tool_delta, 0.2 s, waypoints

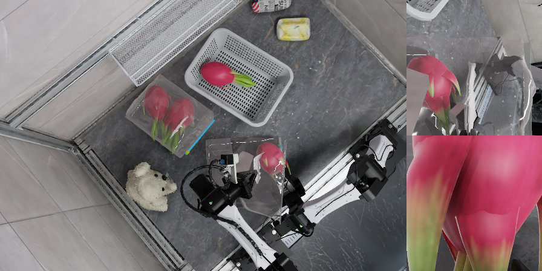R 298 1328 18, -21 71 67, 85 -20 48, 66. L 163 1125 36, 72 44 54, 57 -81 -11, 2. Camera 1351, 0 99 14, 100 0 0

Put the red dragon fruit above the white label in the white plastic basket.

R503499498501500501500 L500500500500500500498
